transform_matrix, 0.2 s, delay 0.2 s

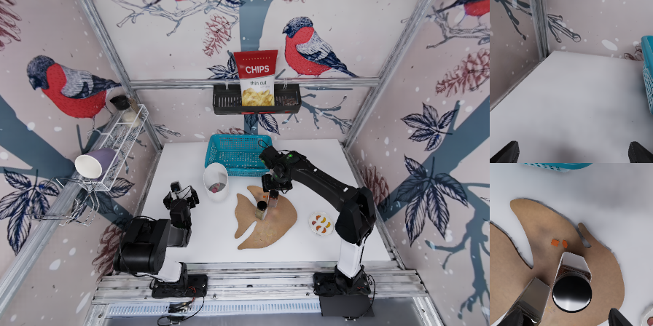R 345 -71 156, 25 3 -97, 11 -99 0, 66. L 355 346 116, 93 30 -22, 30 -95 -1, 87. Camera -118 60 891, 63 -1 -77, -1 -100 0
right matrix: 0.961 0.111 0.253 0.345 0.107 -0.994 0.030 -0.071 0.254 -0.002 -0.967 0.156; gripper: 0.066
left matrix: 0.212 0.302 0.929 0.355 0.059 -0.953 0.296 0.346 0.975 -0.008 -0.221 0.116; gripper: 0.087

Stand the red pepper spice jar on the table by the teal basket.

right matrix: 0.968 0.111 0.226 0.339 0.110 -0.994 0.017 -0.073 0.227 0.009 -0.974 0.154
left matrix: 0.212 0.302 0.929 0.355 0.059 -0.953 0.296 0.346 0.975 -0.008 -0.220 0.117
